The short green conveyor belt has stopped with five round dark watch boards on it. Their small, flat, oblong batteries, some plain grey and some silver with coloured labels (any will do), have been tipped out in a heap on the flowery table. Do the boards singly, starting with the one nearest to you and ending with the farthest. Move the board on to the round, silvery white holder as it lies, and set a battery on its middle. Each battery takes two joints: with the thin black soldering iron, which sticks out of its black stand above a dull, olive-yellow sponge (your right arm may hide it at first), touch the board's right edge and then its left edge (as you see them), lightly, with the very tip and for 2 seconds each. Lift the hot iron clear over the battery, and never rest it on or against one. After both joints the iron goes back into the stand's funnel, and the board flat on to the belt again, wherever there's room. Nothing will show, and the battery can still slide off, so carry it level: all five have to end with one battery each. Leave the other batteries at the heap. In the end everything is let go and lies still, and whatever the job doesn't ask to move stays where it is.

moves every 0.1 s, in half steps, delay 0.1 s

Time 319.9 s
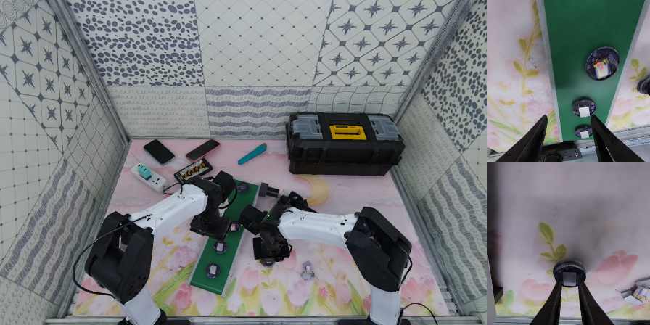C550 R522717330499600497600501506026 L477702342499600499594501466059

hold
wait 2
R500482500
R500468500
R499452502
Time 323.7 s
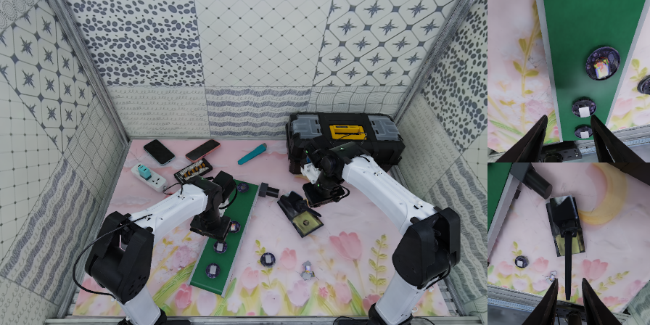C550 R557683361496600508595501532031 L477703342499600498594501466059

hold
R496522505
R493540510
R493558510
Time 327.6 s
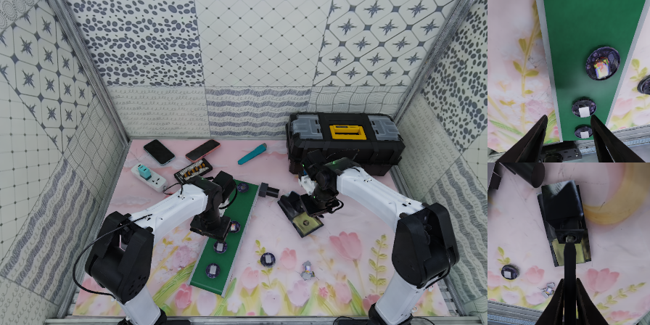C550 R557696360496600507595502531014 L477703342499600498594501466059

R519440452
R523430440
R525424433
R511424424
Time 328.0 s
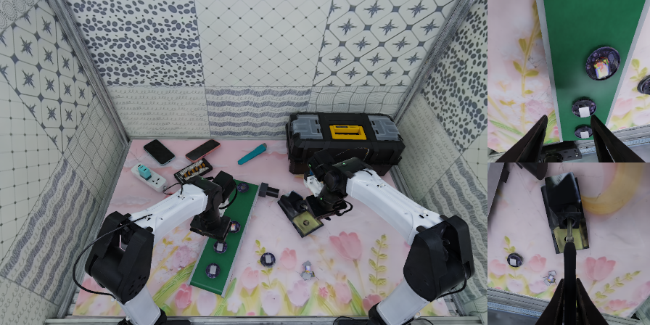C550 R560689354495600508595502531014 L477703342499600498594501466059

R497428415
R475452412498498499490
R462470415498498499490
R456484419498500499490
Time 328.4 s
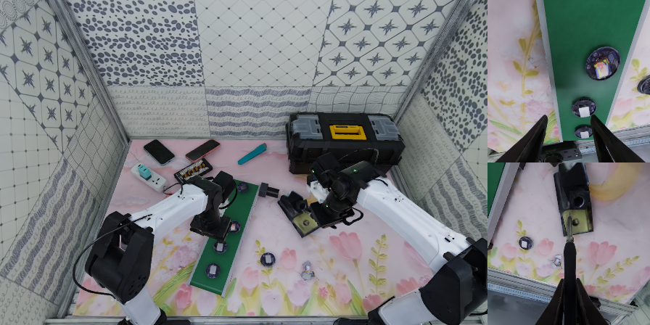C550 R557680342494600507594503533014 L477703342499600498594501466059

R472490443
R473498447498506499490
R469506446499506502490
R458512434
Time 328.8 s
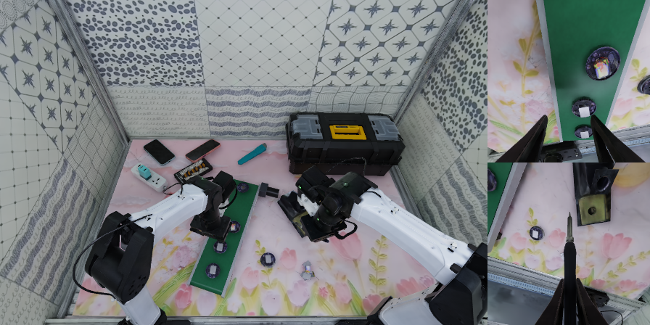C550 R550681333494600504594504534014 L477703342499600498594501466059

R468504450503504505490
R463504457504506508490
R459508458504506508490
R451514449504504508490
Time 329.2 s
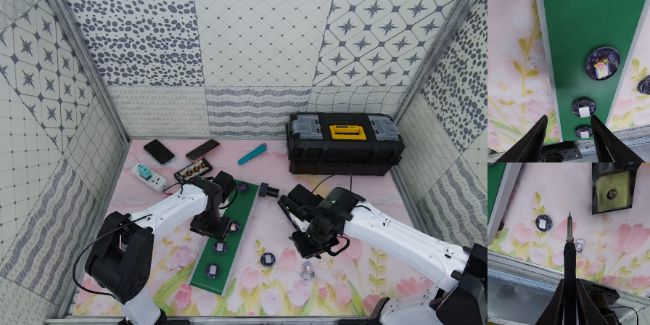C550 R544685323495600501594504535014 L477703342499600498594501466059

R459510456504504508490
R466506468504506508490
R472502476504506508490
R474502477504504508490
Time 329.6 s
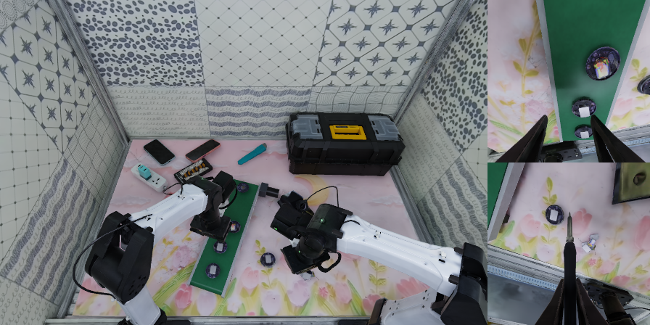C550 R538688316494600501594505535014 L477703342499600498594501466059

R478502478503502505490
R483502482
R485500487
R492506493500502500490
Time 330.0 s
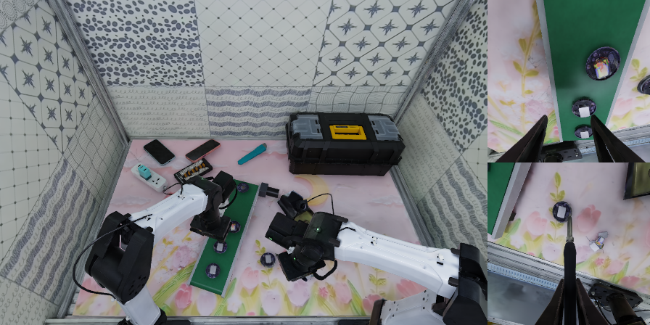C550 R535689312492600501594507534014 L477703342499600498594501466059

R495510496499502497490
R496510499
R499508497499500496490
R499508497
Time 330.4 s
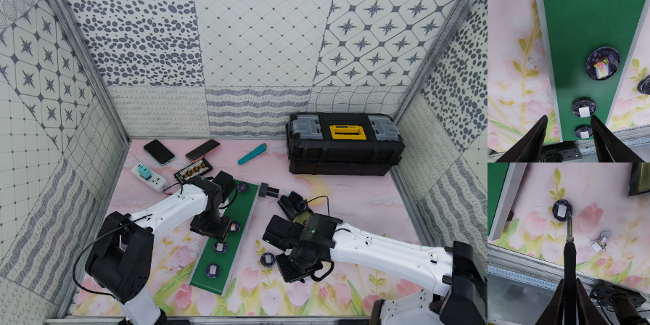C550 R534691312494600500594506533014 L477703342499600498594501466059

R499504497
hold
hold
hold
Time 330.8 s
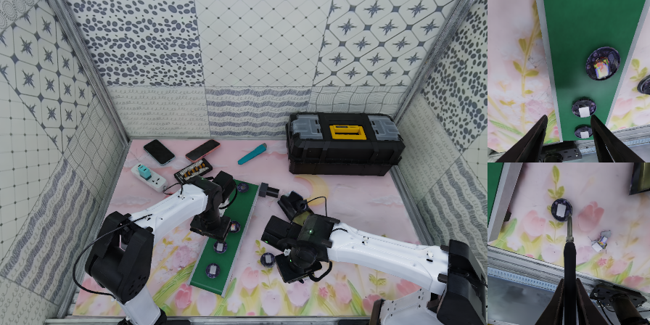C550 R534692312495600500594505533014 L477703342499600498594501466059

hold
hold
hold
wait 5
R497500503500500500490
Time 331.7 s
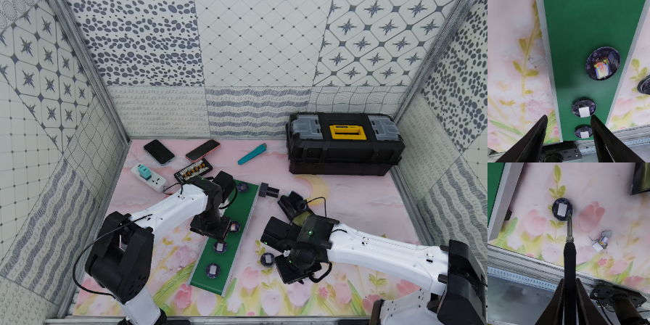C550 R534692311495600500594505533014 L477703342499600498594501466059

R492500506499498497490
R492504506
R490506505497498497490
R492504504
R492500504
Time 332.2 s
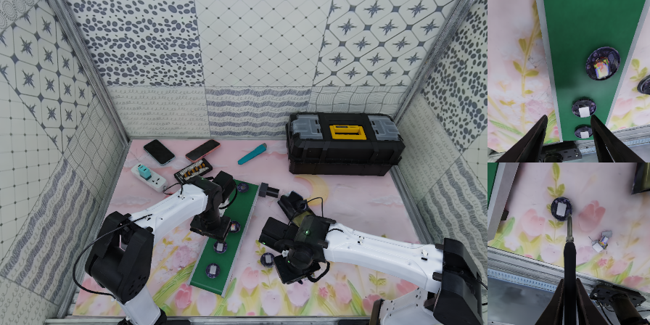C550 R534693312497600499594503533014 L477703342499600498594501466059

R492496506
R492496506
R492496504
R492496504
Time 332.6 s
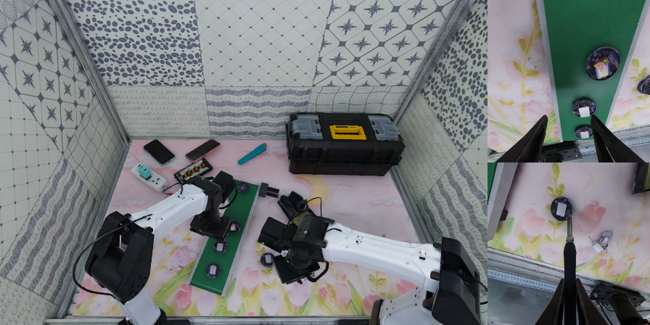C550 R534693312497600499594503533014 L477703342499600498594501466059

R495498503
hold
hold
hold
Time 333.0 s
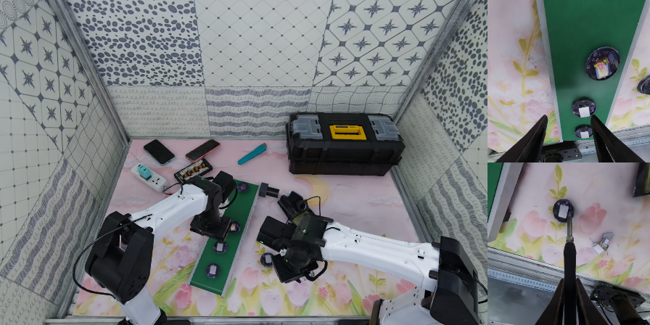C550 R533693312497600499594503534014 L477703342499600498594501466059

hold
R501502498
R501504498499502497490
R501508498
R503512499497502495490
R502512501497502495490
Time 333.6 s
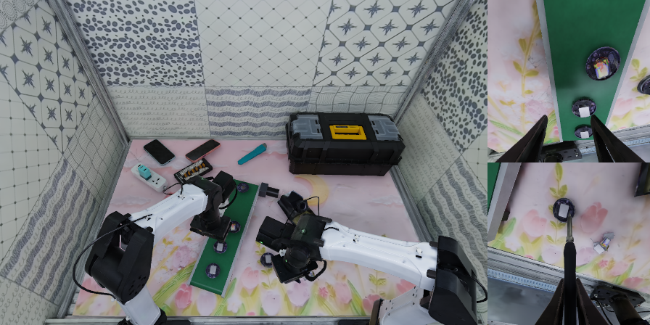C550 R533694312497600498594503534014 L477703342499600498594501466059

R503514499498502493490
R503508499
R502504501
hold
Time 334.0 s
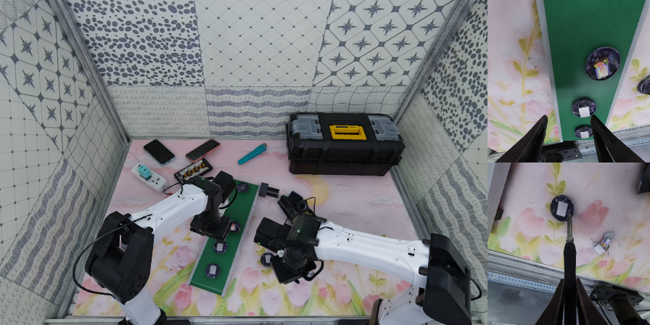C550 R533696312500600497594501534014 L477703342499600498594501466059

hold
R501470503
R501438503
R504428501
R511440497
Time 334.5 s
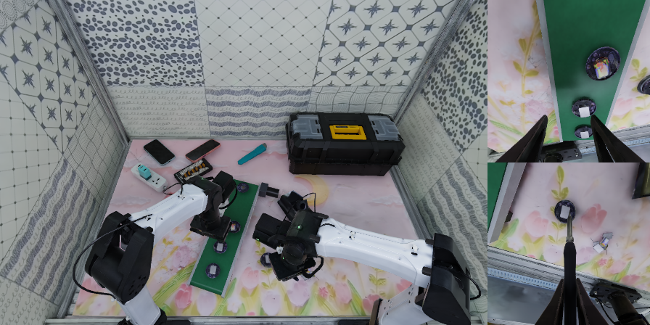C550 R531690313498600498594503534014 L477703342499600498594501466059

R524466491496502492490
R524480489496502492490
R518504491500502500490
R511520493504502508490
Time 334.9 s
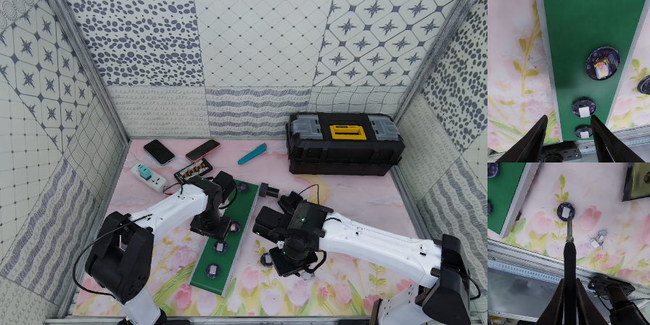C550 R531684313499600497594502535014 L477703342499600498594501466059

R508530494507502511490
R503528497508502513490
R495520503508502515490
R492516504505502510490
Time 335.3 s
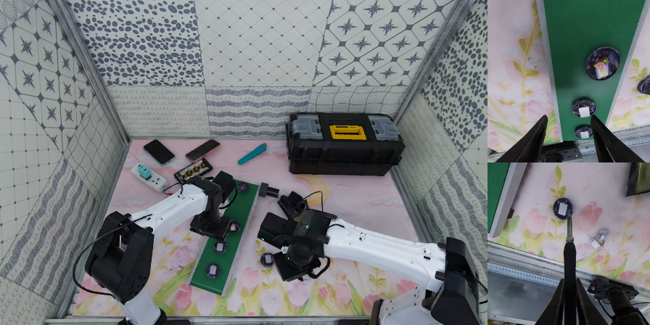C550 R534689312497600498594503534014 L477703342499600498594501466059

R495514503503502505490
R497516501500502500490
R503516499
R505520497497502495490
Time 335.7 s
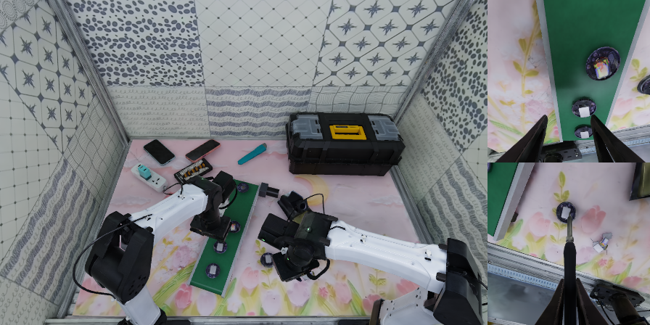C550 R532690312494600500594505534014 L477703342499600498594501466059

R506524495498502493490
R508520496497502495490
R508516496
R508512496
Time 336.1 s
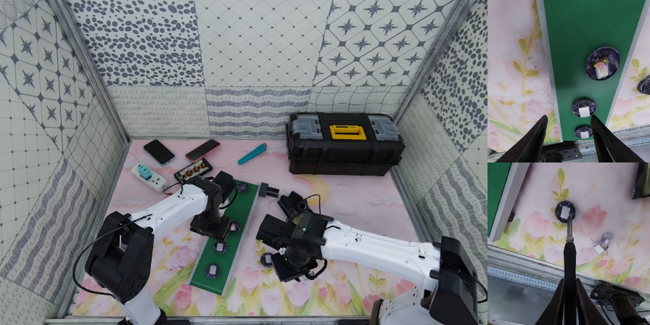C550 R532692312496600499594504534014 L477703342499600498594501466059

R508512496
R508512496
R505508497
hold
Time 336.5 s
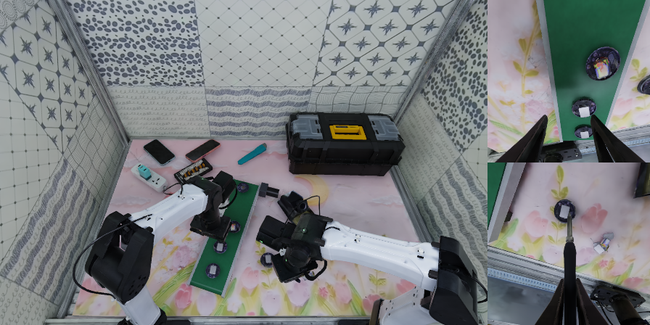C550 R532693312497600499594504534014 L477703342499600498594501466059

hold
hold
hold
hold
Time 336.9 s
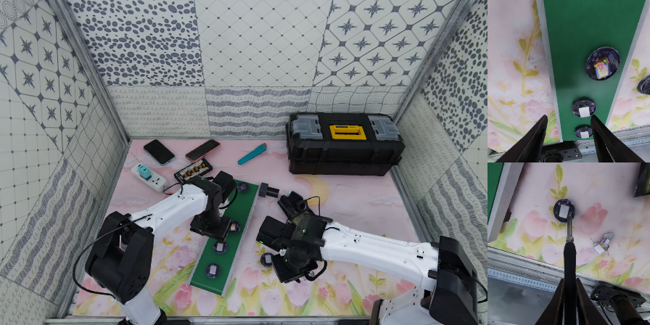C550 R532693312497600499594504534014 L477703342499600498594501466059

R500502500
R500504500499500497490
R502508501499500496490
R500512500497500495490
R502514501496500492490
R502514501496498492490
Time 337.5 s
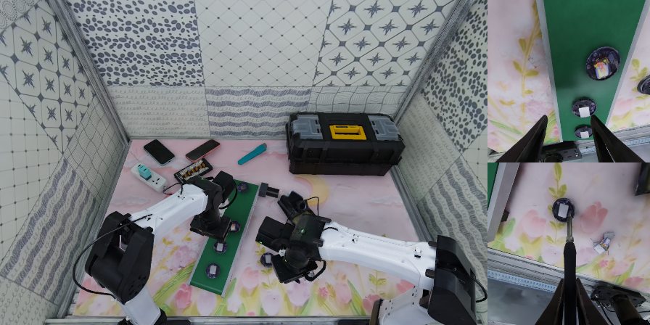C550 R533694312498600498594503534014 L477703342499600498594501466059

R500508500
hold
hold
hold
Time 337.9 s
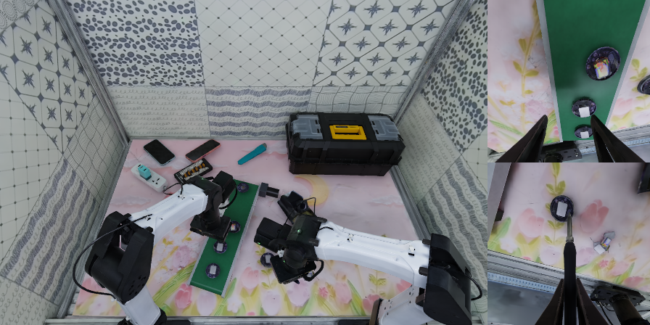C550 R533696312500600497594501534014 L477703342499600498594501466059

hold
hold
hold
hold
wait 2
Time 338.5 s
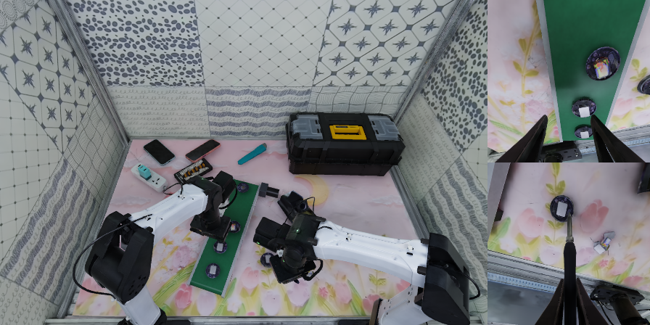C550 R533696312500600497594501534014 L477703342499600498594501466059

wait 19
R501468496
R500436494
R501424496
R504428495
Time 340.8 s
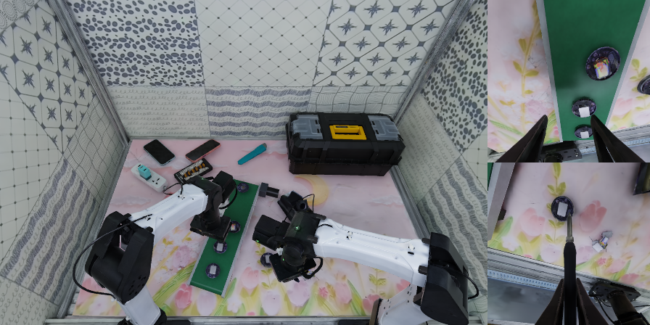C550 R532691313500600497594501534014 L477703342499600498594501466059

R511452491
R514466490
R500480492503500503490
R489492494505498510490
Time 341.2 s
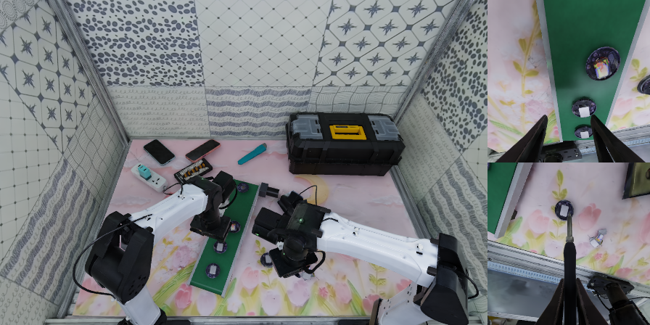C550 R532685313501600497594500534014 L477703342499600498594501466059

R471504497511496518490
R463510499513494525490
R464504501513494525490
R469500505509498518490
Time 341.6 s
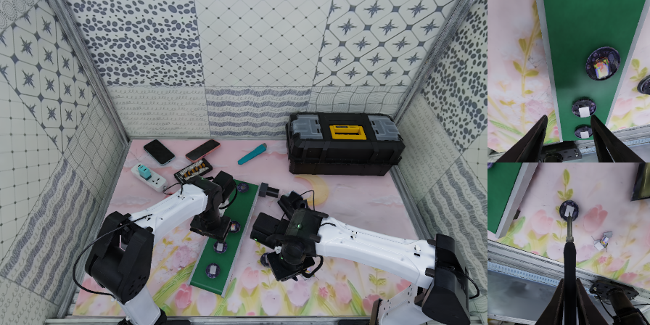C550 R529689312498600498593503537014 L477703342499600498594501466059

R475500505507498511490
R482506503503498505490
R487510500
R492512500501500498490
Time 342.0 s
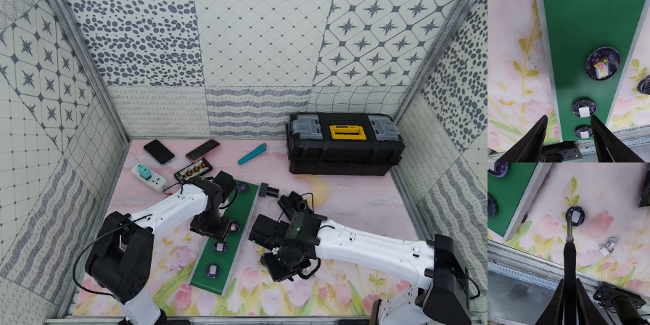C550 R527690312494600500593505538014 L477703342499600498594501466059

R494512498499500497490
R497508497
R497506497501500498490
R497504497
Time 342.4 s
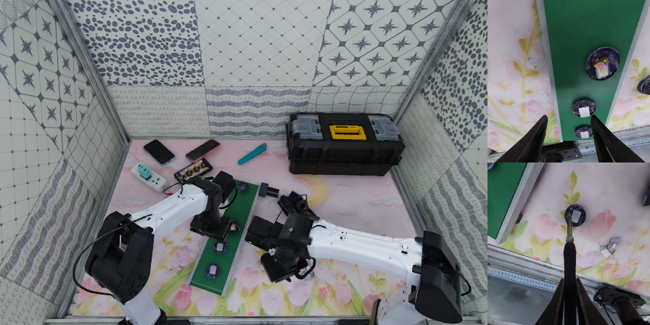C550 R526693313497600499593503538014 L477703342499600498594501466059

R497502497
R497500497
hold
hold
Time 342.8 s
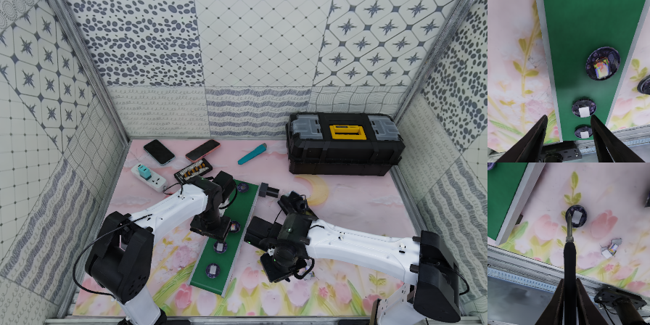C550 R526694313497600499593503538014 L477703342499600498594501466059

hold
hold
R501496503
R501494503
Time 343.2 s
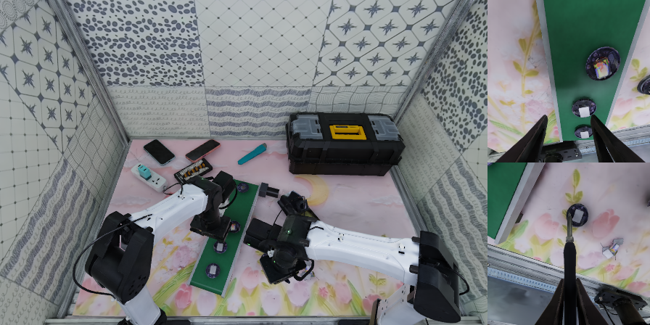C550 R526694312497600498592503538014 L477703342499600498594501466059

R501494503
R499494502
R499494502
R499494502
R500494500
hold
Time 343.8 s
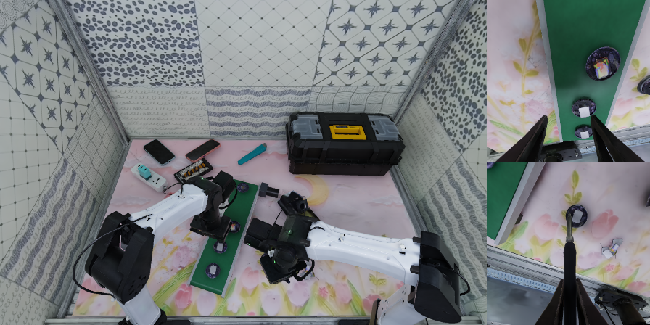C550 R526694312497600499593503538014 L477703342499600498594501466059

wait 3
R500506500497500497490
R500510500495500494490
R500516500496500492490
R500520500494500492490
R500522500494500492490
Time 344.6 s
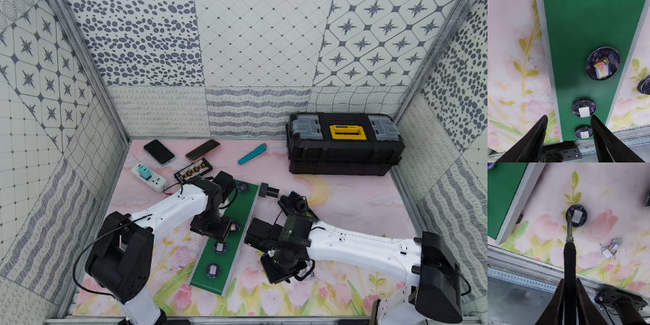C550 R526694312497600499593503538014 L477703342499600498594501466059

R500522500494500492490
R500516500496500492490
R500514500495500494490
R500512500497500495490
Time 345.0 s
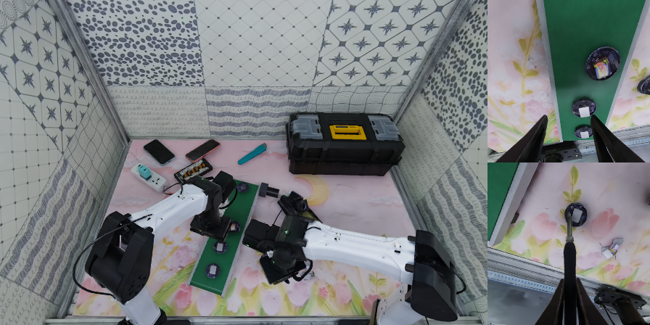C550 R526695312499600498593501538014 L477703342499600498594501466059

R500510500
R500510500
R500510500
R500508500
R500506500
R500506500
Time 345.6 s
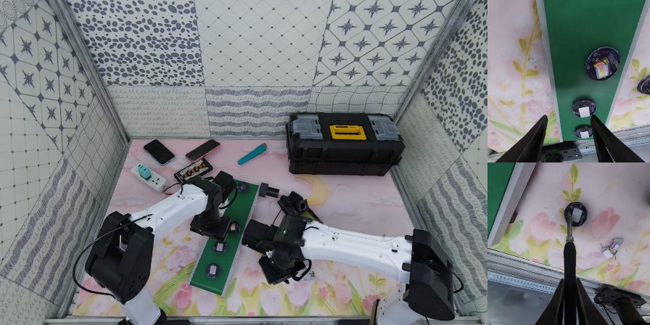C550 R526696312500600498593501538014 L477703342499600498594501466059

R500506500
R500506500
R500506500
R500506500
